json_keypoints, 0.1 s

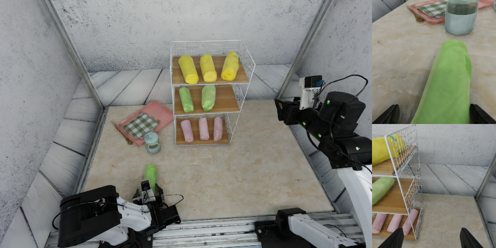R 310 -285 417, 96 7 -27, 7 -100 0, 63. L 188 237 28, 89 25 -37, 25 -97 -6, 76. Camera -117 77 830, 64 -3 -76, -6 -100 0
{"right": {"points": [194.3, -292.9, 449.6, 306.7, -243.6, 417.1, 312.4, -326.6, 417.0]}, "left": {"points": [80.7, 206.5, 72.7, 199.9, 190.8, 25.5, 176.0, 283.1, 31.1]}}

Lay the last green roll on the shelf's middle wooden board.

{"right": {"points": [194.2, -292.9, 449.5, 306.6, -243.9, 416.9, 312.1, -326.2, 416.8]}, "left": {"points": [84.1, 202.3, 66.1, 204.5, 186.7, 24.0, 181.1, 275.6, 24.5]}}
